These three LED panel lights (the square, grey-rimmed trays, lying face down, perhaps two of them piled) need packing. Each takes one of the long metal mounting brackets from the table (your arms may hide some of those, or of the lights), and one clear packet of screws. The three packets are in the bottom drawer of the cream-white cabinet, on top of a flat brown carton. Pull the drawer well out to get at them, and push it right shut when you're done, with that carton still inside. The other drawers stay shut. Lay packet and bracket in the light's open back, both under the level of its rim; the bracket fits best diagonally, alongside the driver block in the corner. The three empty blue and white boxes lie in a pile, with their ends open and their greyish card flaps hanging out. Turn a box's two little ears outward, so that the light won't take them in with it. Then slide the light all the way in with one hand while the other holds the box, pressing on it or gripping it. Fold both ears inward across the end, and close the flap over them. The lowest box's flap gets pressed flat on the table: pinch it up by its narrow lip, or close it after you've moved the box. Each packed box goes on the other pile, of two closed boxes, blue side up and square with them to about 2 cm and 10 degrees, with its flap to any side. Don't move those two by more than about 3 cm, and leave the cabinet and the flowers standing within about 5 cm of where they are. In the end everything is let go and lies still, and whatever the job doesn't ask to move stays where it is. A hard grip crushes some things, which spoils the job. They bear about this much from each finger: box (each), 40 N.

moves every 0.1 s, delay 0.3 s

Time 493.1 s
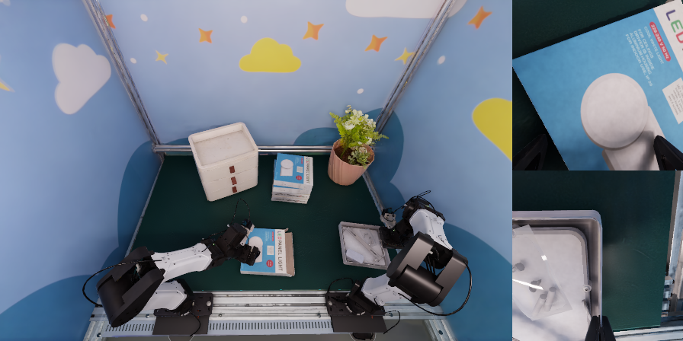C549 R630702333502600501599498487002 L501716334548580535582473450093

R457491488498508498499 L461540474488500522500
R458493489498509498499 L461540474488500522500
R459495490499509497499 L461540474488500522500
R459497490499509497499 L461540474488500522500
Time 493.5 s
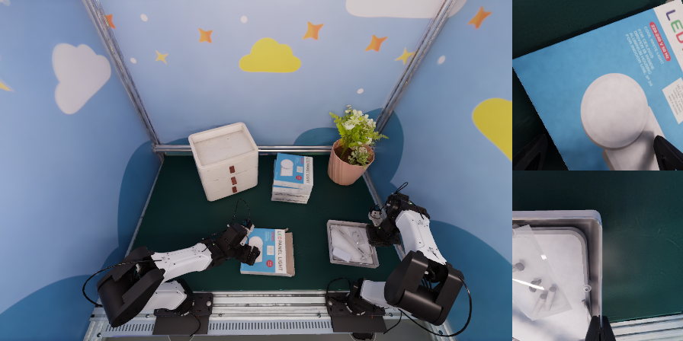C549 R613699331504600500599496487002 L501716334548580535582473450093

R460498491500509497499 L461540474488500522500
R462500492500508497499 L461540474488500522500
R463503493501507497499 L461540474488500522500
R466506494501506497499 L461540474488500522500
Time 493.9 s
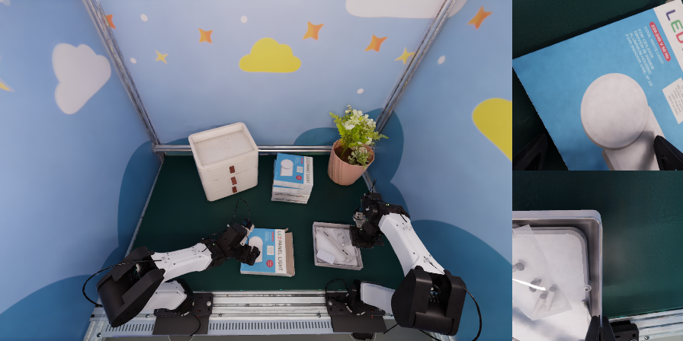C549 R600699330506600499599494488002 L501716334548580535582473450093

R471507497502506497499 L461540474488500522500
R478506501503506497499 L461540474488500522500
R485508505503505497499 L461540474488500522500
R490509506504505497499 L461540474488500522500
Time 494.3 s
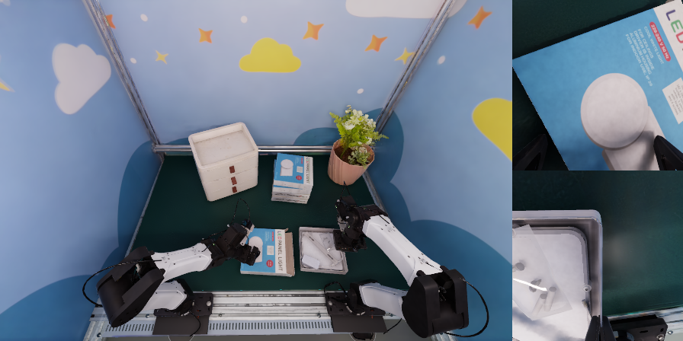C549 R587702326508600496599492491002 L501716334548580535582473450093

R493509506504504497499 L461540474488500522500
R495507507504503497499 L461540474488500522500
R496505508504503498499 L461540474488500522500
R497505508504503498499 L461540474488500522500
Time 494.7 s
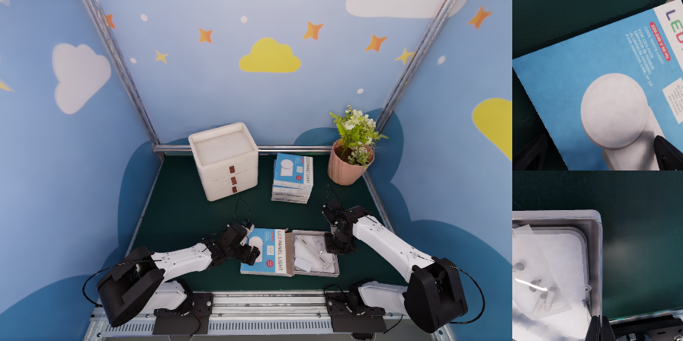C549 R582706325510599495599489490002 L501716334548580535582473450093

R498505507504502498499 L461540474488500522500
R498505507504502498499 L461540474488500522500
R498504507504502498499 L461540474488500522500
R499502506504502498499 L461540474488500522500
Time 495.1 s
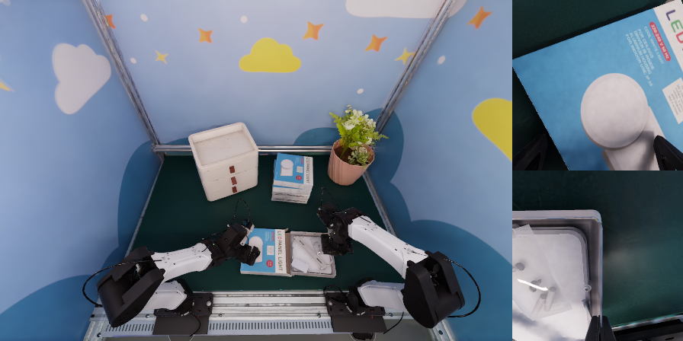C549 R581709326511599495599488489002 L501716334548580535582473450093

R500500506504502498499 L461540474488500522500
R501498506503502498499 L461540474488500522500
R502497506503502499499 L461540474488500522500
R502497505503502499499 L461540474488500522500
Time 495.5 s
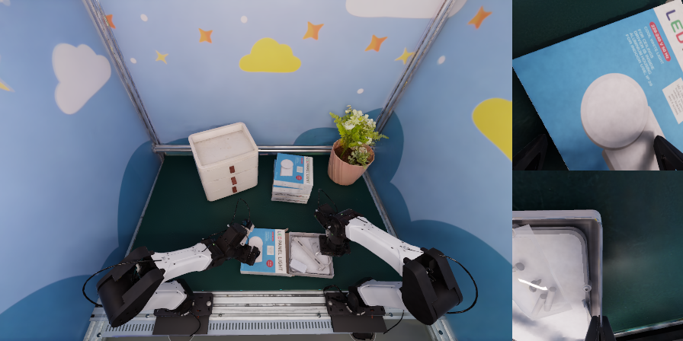C549 R580711326512599496599488489002 L501716334548580535582473450093

R502497505503502499499 L461540474488500522500
R501497505503501499499 L461540474488500522500
R501497505503501499499 L461540474488500522500
R500497504 L461540474488500522500
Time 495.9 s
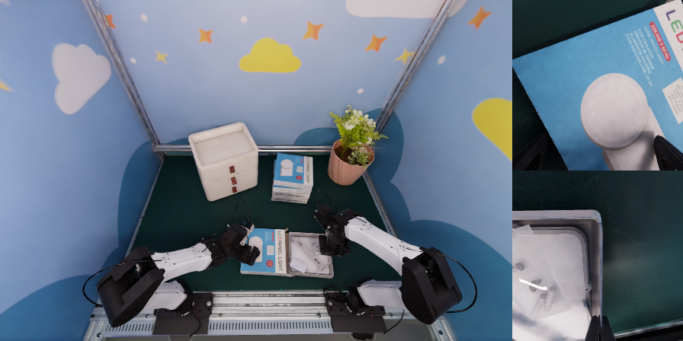C549 R580711326513599496598487488002 L501716334548580535582473450093

R500497503 L461540474488500522500
R499497503 L461540474488500522500
R499497502 L461540474488500522500
R498497502 L461540474488500522500
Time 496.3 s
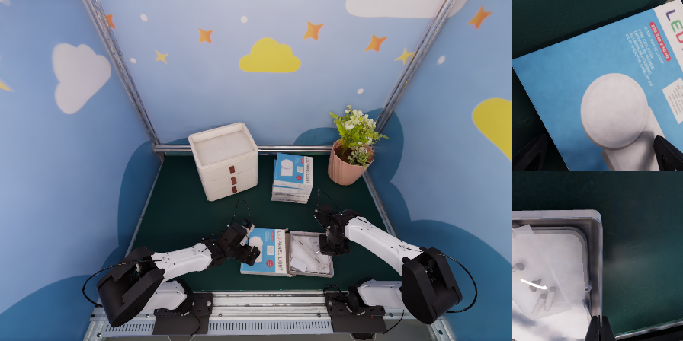C549 R581711327514599497598486487002 L501716334548580535582473450093

R498498502 L461540474488500522500
R499498502 L461540474488500522500
R499499501 L461540474488500522500
R499499501 L461540474488500522500
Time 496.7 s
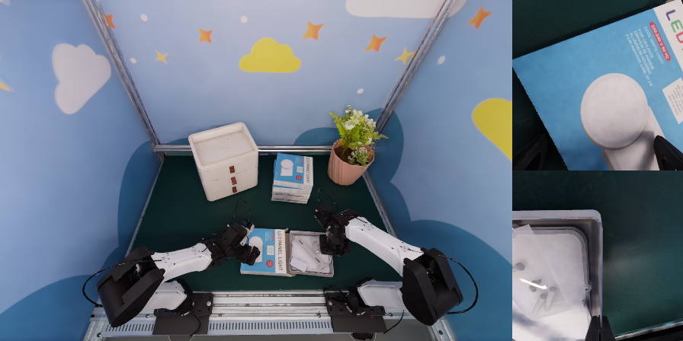C549 R581710327514599498598486487002 L501716334548580535582473450093

L461540474488500522500
L461540474488500522500
L461540474488500522500
L461540474488500522500
L461540474488500522500
R496500500 L461540474488500522500
R493499499 L461540474488500522500
R492499499 L461540474488500522500
R493500499 L461540474488500522500
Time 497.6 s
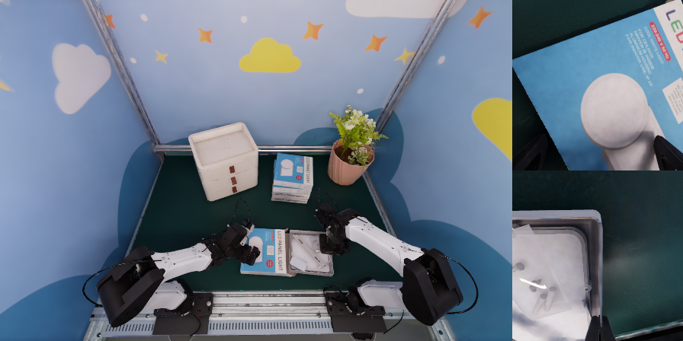C549 R580710327513599499598487487002 L501716334548580535582473450093

R493502499 L461540474488500522500
R494503498498502500499 L461540474488500522500
R493504498497502500499 L461540474488500522500
R491505498498502500499 L461540474488500522500
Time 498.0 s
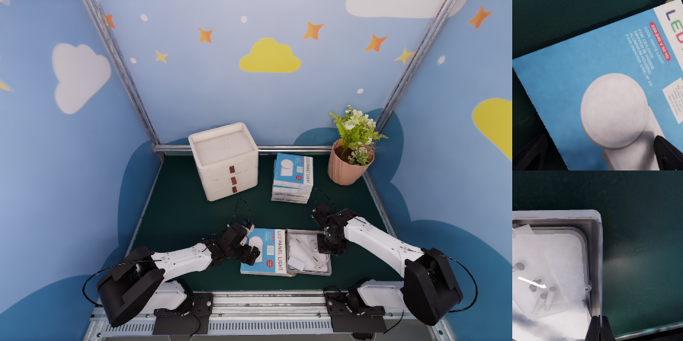C549 R578709328513599501598487488002 L501716334548580535582473450093

R489505498498502501499 L461540474488500522500
R487506499498502502499 L461540474488500522500
R485508501498502504499 L461540474488500522500
R484509502498502505499 L461540474488500522500
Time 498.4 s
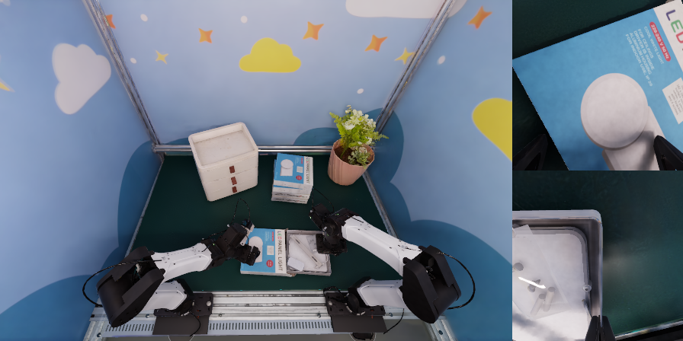C549 R577709328517599501598484490002 L501716334548580535582473450093

R484510503499501507499 L461540474488500522500
R486510504500500508499 L461540474488500522500
R487511505500499508499 L461540474488500522500
R486514504500498509499 L461540474488500522500
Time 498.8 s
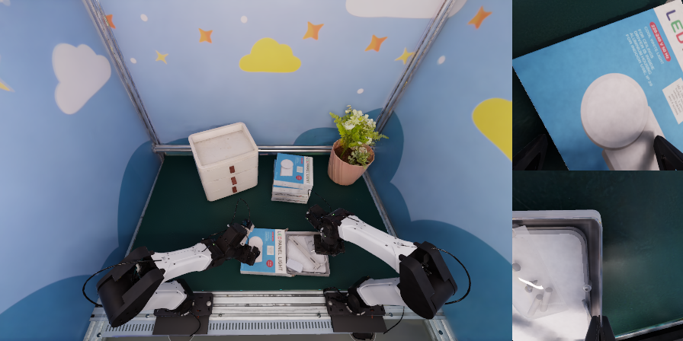C549 R576710327517599499598483490002 L501716334548580535582473450093

R487514504500498509499 L461540474488500522500
R487514504500498509499 L461540474488500522500
R488513504499498508499 L461540474488500522500
R487514504499498508499 L461540474488500522500
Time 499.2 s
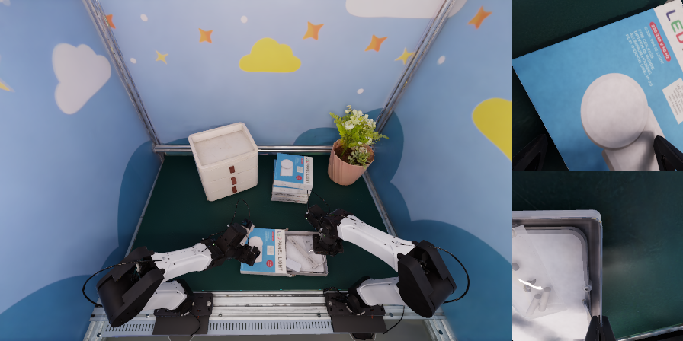C549 R574712328513599500599487491002 L501716334548580535582473450093

R489512503499498507499 L461540474488500522500
R492511501499499506499 L461540474488500522500
R494509500499499505499 L461540474488500522500
R495509500499499504499 L461540474488500522500
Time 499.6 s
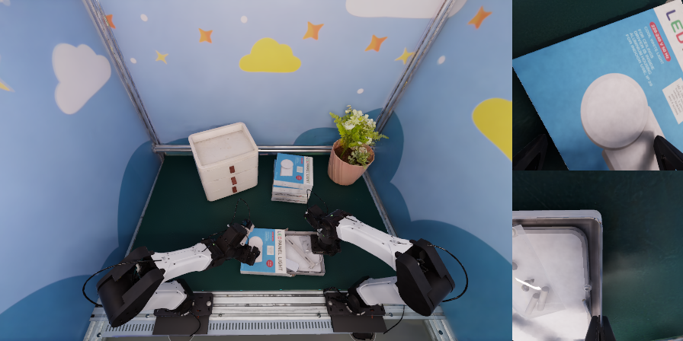C549 R572713329509600501599491492002 L501716334548580535582473450093

R495508500499499504499 L461540474488500522500
R495508500499499504499 L461540474488500522500
R496507499498500503499 L461540474488500522500
R498505499 L461540474488500522500
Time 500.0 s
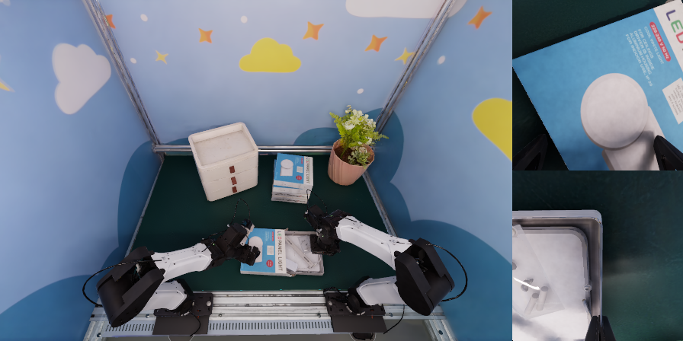C549 R571714329508600501599492493002 L501716334548580535582473450093

R501503498 L461540474488500522500
R503501498 L461540474488500522500
R503501497 L461540474488500522500
R503500497 L461540474488500522500
